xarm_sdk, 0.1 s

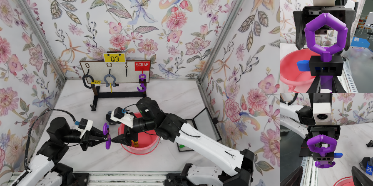R 136 39 317, -2 90 -43, 99 -3 -10, 84. L 126 90 275, -1 -100 -4, -99 1 10, 20. Camera -130 -55 880, 64 0 -77, 0 -100 1
right.set_servo_cartesian([135.5, 39.3, 316.6, -166.6, -63.7, 76.3])
right.set_gripper_position(756)
left.set_servo_cartesian([125.8, 90.1, 274.7, 111.3, -83.6, -21.8])
left.set_gripper_position(181)

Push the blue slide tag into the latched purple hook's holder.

right.set_servo_cartesian([135.5, 50.0, 315.2, -166.8, -63.8, 76.8])
right.set_gripper_position(764)
left.set_servo_cartesian([125.6, 90.1, 275.0, 111.2, -83.6, -21.9])
left.set_gripper_position(0)
